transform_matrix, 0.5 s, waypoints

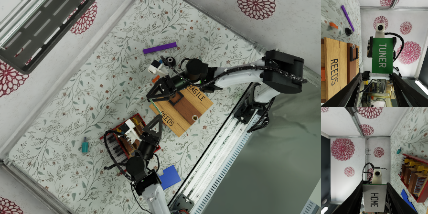R 353 -19 230, 43 90 0, -1 0 -100, 47. L 280 31 219, 21 -98 -2, 3 -2 100, 64. Camera 219 106 985, 11 -15 -98, -81 -59 0
right matrix: 0.902 -0.009 0.432 0.353 -0.432 0.004 0.902 -0.019 -0.010 -1.000 -0.001 0.230; gripper: 0.047
left matrix: 0.977 0.033 0.213 0.280 0.213 -0.018 -0.977 0.031 -0.029 0.999 -0.024 0.219; gripper: 0.064

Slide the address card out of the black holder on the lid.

right matrix: 0.901 -0.011 0.433 0.354 -0.433 0.003 0.901 -0.019 -0.011 -1.000 -0.002 0.230; gripper: 0.045
left matrix: 0.974 0.001 0.227 0.293 0.227 -0.005 -0.974 0.016 0.000 1.000 -0.005 0.231; gripper: 0.063
